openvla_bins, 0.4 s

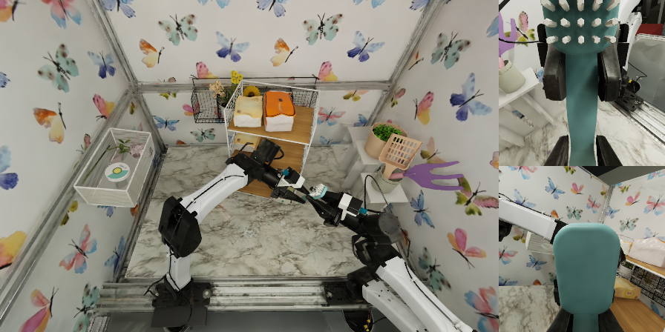R 183 82 606, -85 -52 6, 52 -81 28, 20. L 171 96 668, 85 52 -6, -51 81 -29, 24. Camera 896, -1 -63 -77

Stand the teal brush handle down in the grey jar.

128 128 128 128 128 128 37 128 128 128 128 128 128 60
